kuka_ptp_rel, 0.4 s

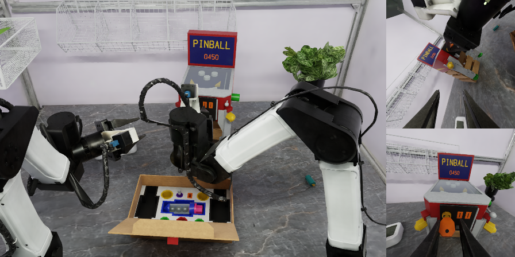R joints 60 107 57 49 70 -3, 357 -14 220, 98 -19 0, -19 -98 5, 35. L joints -6 86 22 65 50 59, 329 138 189, 55 -83 1, -42 -28 -86, 39. Camera -357 22 678, 81 -3 -58, -4 -100 0

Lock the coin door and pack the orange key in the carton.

R: PTP_REL {A1 -0.03, A2 -0.27, A3 -0.30, A4 0.09, A5 -0.03, A6 0.00}
R: GRIP(35.0)
L: PTP_REL {A1 -0.03, A2 -0.05, A3 -0.12, A4 0.22, A5 0.03, A6 -0.17}
L: GRIP(39.1)
